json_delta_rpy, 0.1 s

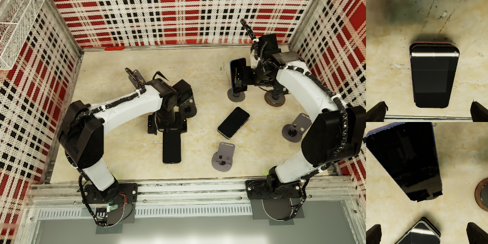R 385 -237 172, 48 6 -88, 1 -100 -6, 93. L 209 82 96, -3 1 -100, 1 -100 -1, 93. Camera -143 24 829, 47 0 -88, -2 -100 -2

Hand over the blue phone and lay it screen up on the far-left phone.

{"right": {"position": {"x": 8.6, "y": 1.0, "z": -4.1}, "rotation": {"roll": -0.4, "pitch": -1.1, "yaw": 1.6}, "grip": 1.00}, "left": {"position": {"x": 0.2, "y": -0.1, "z": 0.3}, "grip": 1.00}}
